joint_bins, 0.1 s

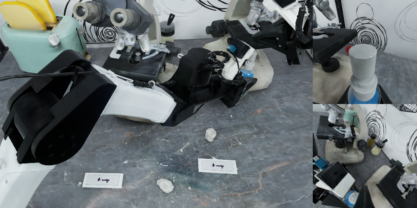R joints -10 84 68 -29 -50 -56, 389 -231 248, 57 69 -44, 82 -49 29, 0. L joints -51 136 91 36 12 2, 388 -233 134, 44 -89 -15, -90 -44 1, 34. Camera -59 3 553, 66 -1 -75, -4 -100 -2

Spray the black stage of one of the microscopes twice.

128 128 124 131 128 128 0 128 128 128 128 128 128 0
